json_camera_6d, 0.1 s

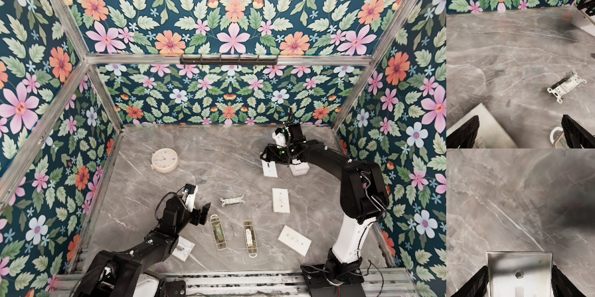R 200 41 1012, -43 19 88, 90 14 41, 66. L -98 204 897, 38 -31 87, 91 27 -31, 91. Camera 923, 2 -61 -79
{"right": {"position": [0.200, 0.041, 1.012], "rotation": [0.049, -0.972, 0.229, 0.901, 0.142, 0.411], "gripper": 0.066}, "left": {"position": [-0.098, 0.204, 0.897], "rotation": [0.136, -0.912, -0.388, 0.913, 0.267, -0.308], "gripper": 0.091}}

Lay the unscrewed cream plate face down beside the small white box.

{"right": {"position": [0.207, 0.040, 1.044], "rotation": [0.008, -0.956, 0.295, 0.954, 0.096, 0.285], "gripper": 0.025}, "left": {"position": [-0.111, 0.204, 0.902], "rotation": [0.164, -0.897, -0.410, 0.948, 0.258, -0.186], "gripper": 0.092}}
